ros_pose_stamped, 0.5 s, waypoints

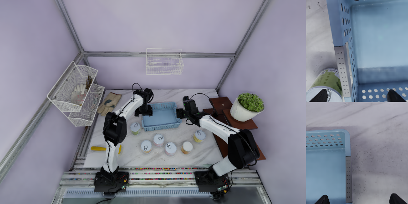R 408 -167 136, 70 7 -71, 9 -100 -1, 72. L 389 121 113, 10 0 -100, 3 -100 0, 72. Camera -122 68 892, 63 -2 -77, -1 -100 1
right_pose: {position: {x: 0.4084, y: -0.1666, z: 0.1358}, orientation: {x: -0.923, y: -0.041, z: -0.383, w: 0.020}}
right_gripper: {position: 0.0720}
left_pose: {position: {x: 0.3890, y: 0.1212, z: 0.1130}, orientation: {x: 0.999, y: 0.014, z: 0.049, w: 0.001}}
left_gripper: {position: 0.0721}

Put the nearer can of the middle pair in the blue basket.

right_pose: {position: {x: 0.2263, y: -0.2714, z: 0.1249}, orientation: {x: -0.948, y: -0.064, z: -0.311, w: 0.020}}
right_gripper: {position: 0.0877}
left_pose: {position: {x: 0.2534, y: 0.0564, z: 0.1339}, orientation: {x: 0.950, y: -0.299, z: 0.085, w: 0.025}}
left_gripper: {position: 0.0878}
